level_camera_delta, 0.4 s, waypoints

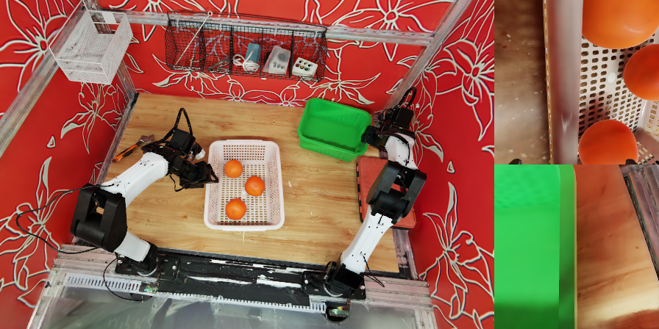R 506 872 644, 5 81 58, 92 19 -34, 61. L -114 862 443, 54 84 7, 84 -54 1, 56. Camera 971, 2 86 51, 100 -2 0

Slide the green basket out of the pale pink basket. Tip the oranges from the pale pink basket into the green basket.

R500526527502500499499 L513530508502497501499
